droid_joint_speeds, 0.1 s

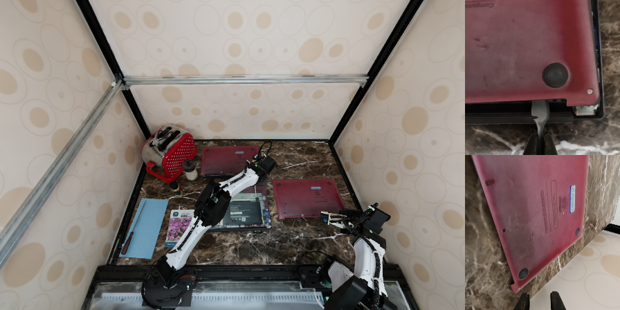R joints -40 49 24 -25 -23 -116, 227 -408 95, 70 -8 -71, 70 -8 71, 20. L joints -44 144 122 -46 -19 -40, 446 -58 28, 49 -2 -87, -1 -100 2, 5. Camera -105 66 907, 63 0 -77, 0 -100 0

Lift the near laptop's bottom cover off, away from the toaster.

[0.00, 0.00, 0.00, 0.00, 0.00, 0.00, 0.78, 0.00, -0.01, 0.00, -0.01, -0.01, 0.00, 1.00]
